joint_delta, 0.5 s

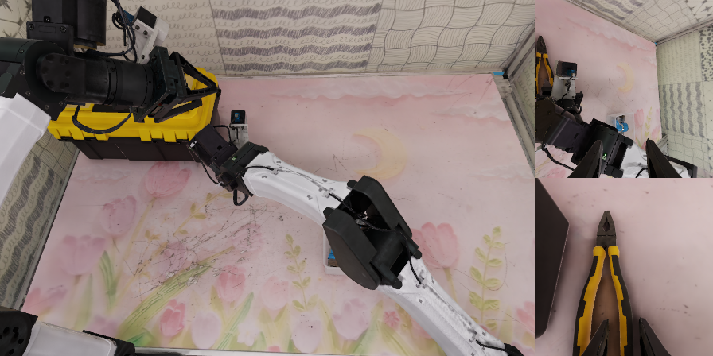R joints 51 153 132 -36 31 43, 457 126 22, 69 3 -73, -1 -100 -5, 29. L joints -11 91 102 -60 34 -29, 370 143 329, 43 -66 -62, -9 -71 70, 41. Camera 6 4 703, 50 8 -86, 4 -100 -7

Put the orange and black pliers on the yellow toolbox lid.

R500503500500500500500 L500500500500500500499
